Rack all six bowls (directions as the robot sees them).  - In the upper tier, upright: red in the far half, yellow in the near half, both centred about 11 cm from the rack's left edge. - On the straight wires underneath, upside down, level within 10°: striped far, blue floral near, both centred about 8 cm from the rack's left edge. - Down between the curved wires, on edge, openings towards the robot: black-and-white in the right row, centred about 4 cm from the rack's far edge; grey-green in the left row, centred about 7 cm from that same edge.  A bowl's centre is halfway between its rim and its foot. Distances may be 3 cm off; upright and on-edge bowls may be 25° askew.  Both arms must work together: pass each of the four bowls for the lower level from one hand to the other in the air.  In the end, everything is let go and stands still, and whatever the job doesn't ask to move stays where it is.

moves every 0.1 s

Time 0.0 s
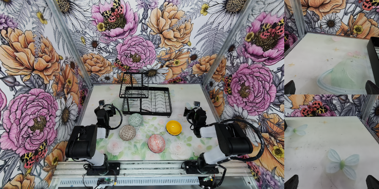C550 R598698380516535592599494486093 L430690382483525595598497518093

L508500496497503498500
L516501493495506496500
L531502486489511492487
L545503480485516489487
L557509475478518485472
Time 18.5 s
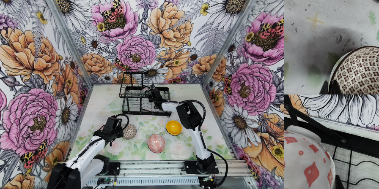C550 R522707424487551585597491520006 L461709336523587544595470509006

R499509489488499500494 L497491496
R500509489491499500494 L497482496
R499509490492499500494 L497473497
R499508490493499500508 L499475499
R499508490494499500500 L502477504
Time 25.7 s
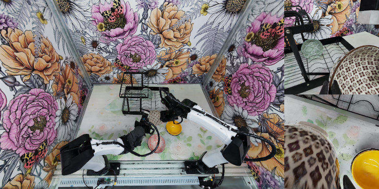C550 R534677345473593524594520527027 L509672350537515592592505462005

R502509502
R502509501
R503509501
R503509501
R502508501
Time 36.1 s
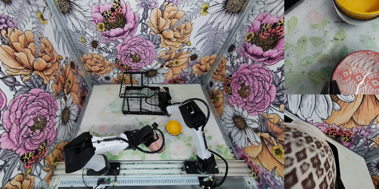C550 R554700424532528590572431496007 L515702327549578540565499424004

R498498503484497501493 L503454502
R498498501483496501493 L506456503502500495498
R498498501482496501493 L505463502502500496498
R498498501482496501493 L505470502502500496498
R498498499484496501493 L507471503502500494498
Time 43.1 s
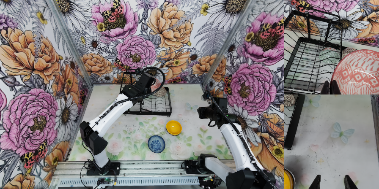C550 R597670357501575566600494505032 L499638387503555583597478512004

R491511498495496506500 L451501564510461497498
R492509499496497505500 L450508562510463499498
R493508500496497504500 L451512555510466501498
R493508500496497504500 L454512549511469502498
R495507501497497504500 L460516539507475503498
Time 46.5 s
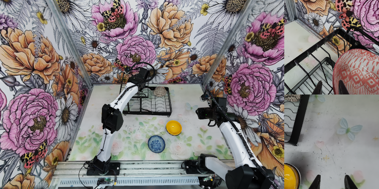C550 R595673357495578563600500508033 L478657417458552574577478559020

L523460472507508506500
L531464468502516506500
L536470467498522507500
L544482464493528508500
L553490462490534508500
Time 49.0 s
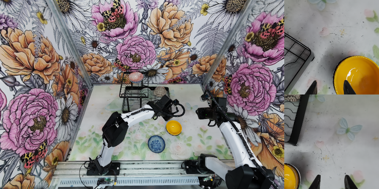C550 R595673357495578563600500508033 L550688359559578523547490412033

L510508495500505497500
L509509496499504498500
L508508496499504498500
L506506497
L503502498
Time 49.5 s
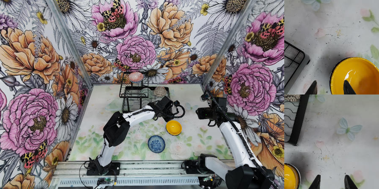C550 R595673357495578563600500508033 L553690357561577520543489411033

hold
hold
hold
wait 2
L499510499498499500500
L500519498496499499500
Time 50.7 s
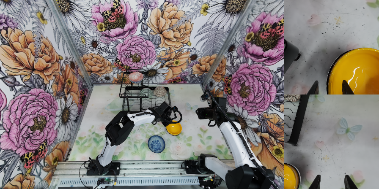C550 R595673357495578563600500508033 L552704355561578516542485411029

L506502502500498497500
L504498504500498497495
L502499503
L501500502
hold
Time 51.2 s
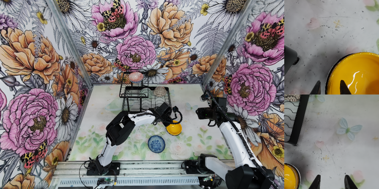C550 R595673357495578563600500508033 L553704355563576517542485411024

hold
hold
hold
hold
hold
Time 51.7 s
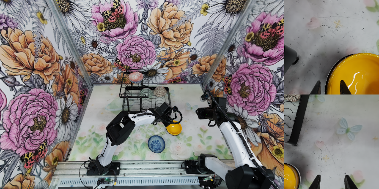C550 R595673357495578563600500508033 L554704355563576517543484411024

hold
hold
L500500500500500500477
L500500500500500500477
L500500500500500500492
hold
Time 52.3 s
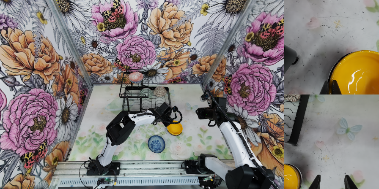C550 R595673357495578563600500508033 L554704355563576517543484411005

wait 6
L499489500
L499478501
L500463501
L501448501
L502445502
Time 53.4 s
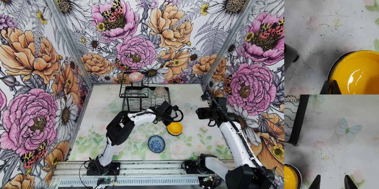C550 R595673357495578563600500508033 L553701355560578515544483412005

L501448502503500497497
L500458500503500497497
L500466500503500497497
L501470501504500497497
L502469503504500496497
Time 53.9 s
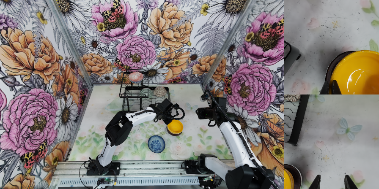C550 R595673357495578563600500508033 L553697354559580513544482412005

L504468504505500495497
L504469504505500495497
L504477503504500496497
L502490502
L500502500
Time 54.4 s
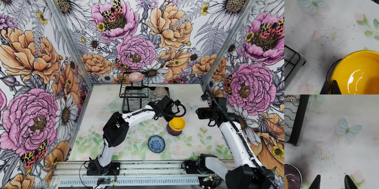C550 R595673357495578563600500508033 L554687356563576518544484411005

L499508499
L499508499
L500507499
L499507499
L499507499
L499507499
L500507499
L500507499
L500507499
R500501500 L497502501
R499501499 L494498504500499500497
R489513494496499504500 L486486510501496499497
R479525488493499508500 L479474514502494497497
R464542480486496513500 L471459520504492496497
R453557473481494517500 L466445524506490494497
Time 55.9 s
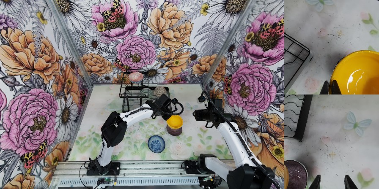C550 R589679354489581557599506511033 L548685359562576521548485413005

R450558472479492518500 L464434526507489493497
R450558473479492518500 L462432527508489492497
R464540482485494514500 L459431529508488493497
R476524489491496510500 L457428533508487492497
R488510495497499507500 L454424535509487492497
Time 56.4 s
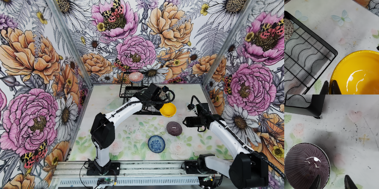C550 R576694347472588538596524515033 L534666372562570535559488420005

R491507496499499505500 L452422536510487493497
R493507495498499503500 L449425536509487494497
R494508493498499503500 L447430536509488495497
R495508493497499502500 L443438536508489496497
R496508493497499502500 L442448537506490498497
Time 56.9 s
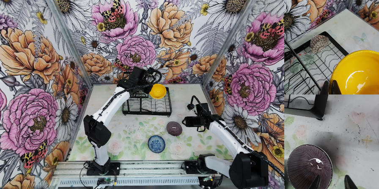C550 R575695347470588538595526515033 L513640389557561555573492432005

R496507494498499502500 L442464538503493500497
R497505496 L443481539500496502497
R498502498 L442508534495501503497
L442525529492505504497
L452537516490509503497
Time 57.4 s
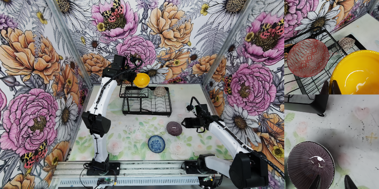C550 R574696346469588536595527515033 L486638406550563559579495439005

L463540507490512501497
L481535496491512500497
L493531492493511499497
L503528492494509499497
L505524493496507500497
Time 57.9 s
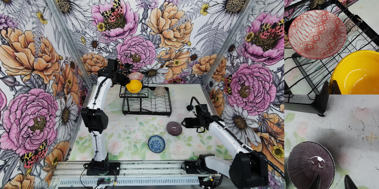C550 R574696346469588536595527515033 L476653407551572546575489434005

L505512496500505499497
L504504498502503498497
L503496499503502498497
L503492498504502498497
L503492497503502498497
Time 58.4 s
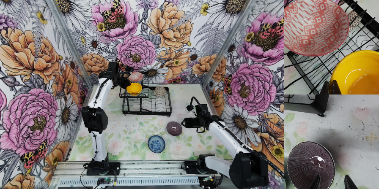C550 R574696346469588536595527515033 L476658407552573544573488433005

L503492497502502498497
L502493497502501498497
L502493497
L502493497502501498514
L502493496501501498507
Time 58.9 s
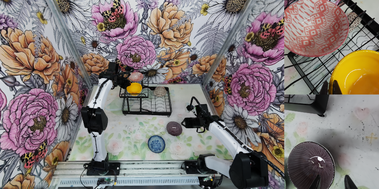C550 R574696346469588537595527515033 L477659407552573545573489433010

L502493497501501498505
L502492497
L501492497
L501494498
L500497499
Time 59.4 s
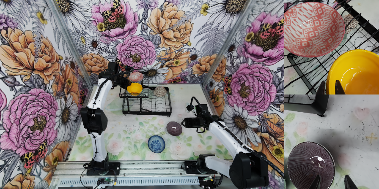C550 R574696346469588537595527515033 L477656406554571545572489432012

L500500500500500500509
L500502500499500500509
L500502500499500500506
hold
L499502501
L499502501
L498497499
L496492497500500500500
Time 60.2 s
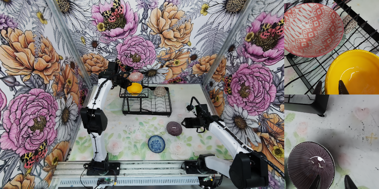C550 R574696346469588537595527515033 L477656405554571545572488432020

L492481493502500498500
L488471490503500497500
L487468490504500497500
L489467490505500498500
L494476492504501499500
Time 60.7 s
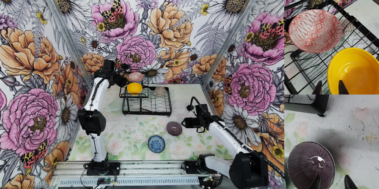C550 R574696346469588537595527515033 L474649403556569547572487432020

L498486494
L498492497
L498494498
L498494499
L497494499
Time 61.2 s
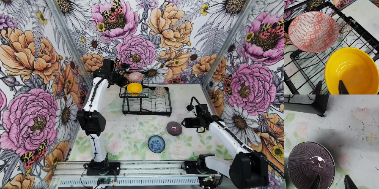C550 R574696346469588537595527515033 L474648402556568546572487431020

L498494500
L498496500
L499497499
hold
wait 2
R498509500 L504499493499500497500
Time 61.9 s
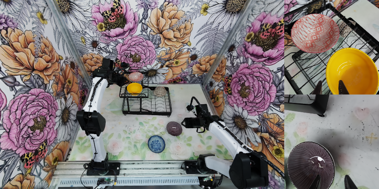C550 R574696346469588537595527516033 L474646402557568547571488431020

R496518501 L509497486499501494500
R493529500 L519494472497502487500
R493541497 L527489464497502481500
R494540497498501499495 L535486456495502475518
R495534500499501499495 L542483452495502470518
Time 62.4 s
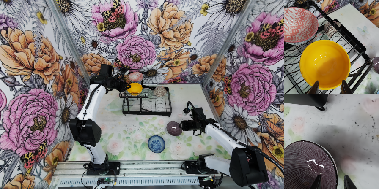C550 R571705345468588535595528517030 L479645387568560543568473431032

R497522503501501499494 L542486451493503467526
R499516502 L540491451491503465517
R501512500500501499495 L534498453490503466523
R502511498 L531503452489504467515
R502511495498501499495 L527509451488505469520
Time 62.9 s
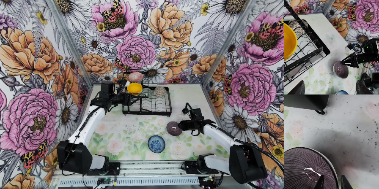C550 R570707347468587538595527517022 L491647363587535535550441437069

R502512494 L524512450489507470513
R502512494497501499478 L520517450489508473512
R502510494497501499480 L516520451489509476506
R501506497498500500494 L513520454491509479500
R501505496 L511520457492509482500
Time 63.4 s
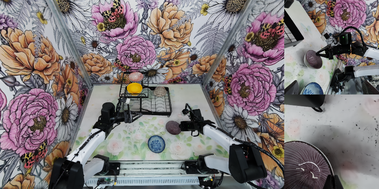C550 R570709347469587538595527516004 L497659341596513523524419446084

R501505496 L509518462494509485500
R501505496 L507516467495508487500
R501494496 L505509476497506490500
R501484496 L504505482498504492500
R493472494494500504496 L503499491500502495500
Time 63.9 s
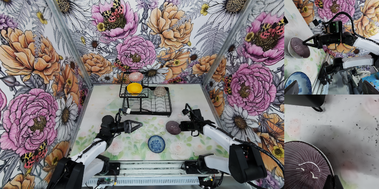C550 R570709346469588536595527516004 L498665329599502514509414450084

R486461494490500508496 L503500496500501497500
R469451497486499516496 L502501499
R454446498483499524496 L502504499
R441447493477498530496 L502506500
R435448487472498533496 L502506500
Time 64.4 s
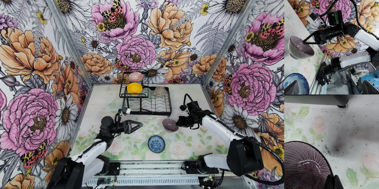C550 R559697345455588518589544508004 L499664328599500513506415448084

R432446485469498535496 L502506501
R430444484468497536496 L501505501
R431442483468496536496 L500504502
R432441483467495536496 L500502502
R437442484469495534496 L500501502
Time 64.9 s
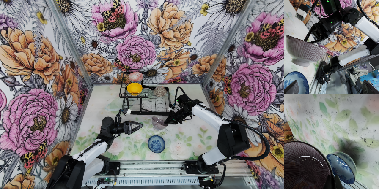C550 R536687342430569485571569488004 L499665328599500512506414450084

R442442485471494532496
R455447487477495528496
R465450490481496524496
R479457493487498519496
R486462495492499515496
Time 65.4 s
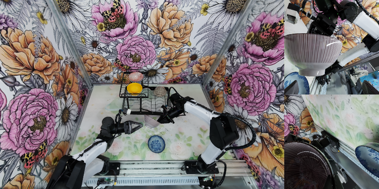C550 R524680339419550469558577474004 L499665328599500513507414450084

R490466496495499513496
R491468497497498512496
R492469497498498511496
R492470498498498511496
R493473498499498511496
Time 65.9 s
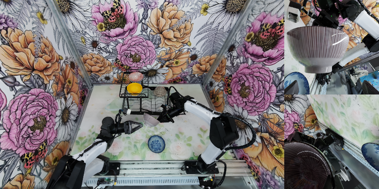C550 R523676339417546468555579472004 L499665328599500513507414450084

R495480497499499509496
R497487496499499506496
R498491497500499504496
R499493498
R500495499
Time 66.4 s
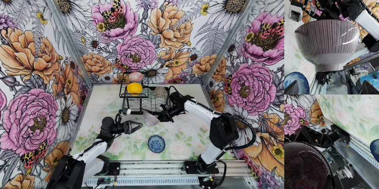C550 R521673338415540466550581470004 L499665328599500513507414450084

R500496500
R500497500
R500498501
hold
hold
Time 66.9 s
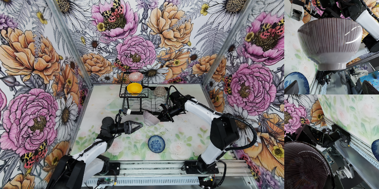C550 R521672338415540466550582471004 L499665328599500513507414450084

hold
hold
L507500499498498500500
L513500498496496500500
L511499499497496500500
L510499504497494500500
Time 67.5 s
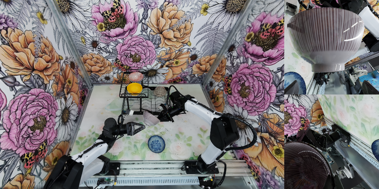C550 R521671338415540466550582471004 L503665326599501513507413451084

L509500507497494500500
L511500506497495500500
L510499507497495500500
L506497508498496499500
L506495508499497499500
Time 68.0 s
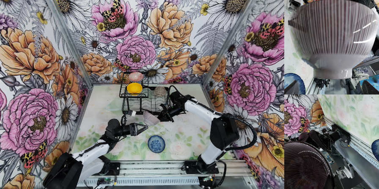C550 R521671338415540466550582471004 L506667327599503516510411455084

L507493508
L509490507501498498500
L507488507502498497500
L505487507503498497495
L503486506503498497495
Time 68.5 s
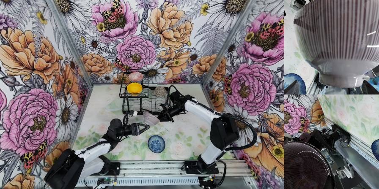C550 R521671338415540466550582471004 L508669327598505518512410457081

L503485505504499497494
L502485505504499497500
L502486505504500497500
L502486504503500497500
L502486504503499497500
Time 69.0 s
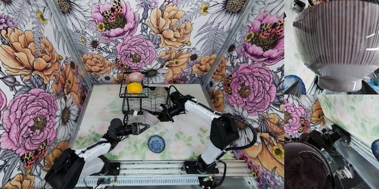C550 R521671338415540466550582471004 L509668328598504518512411457078

L501488503503499497500
L500492502502500498500
L500496501
L500497501
hold
